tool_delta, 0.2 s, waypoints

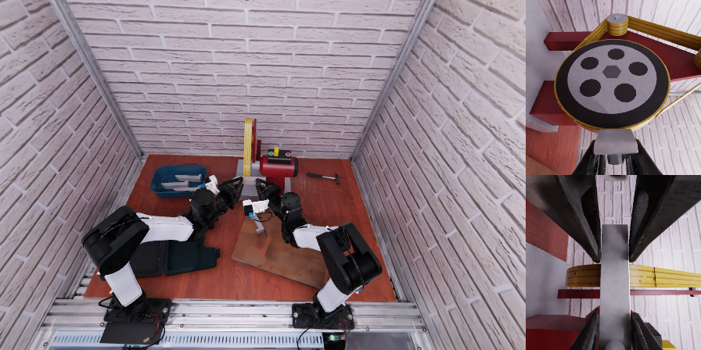R 9 677 528, -59 2 81, 0 -100 2, 27. L -62 677 532, 57 2 82, 2 -100 1, 27. Camera 887, 3 76 65, 100 -3 0

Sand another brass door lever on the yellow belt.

R491506492498502500473 L498508511497503498498
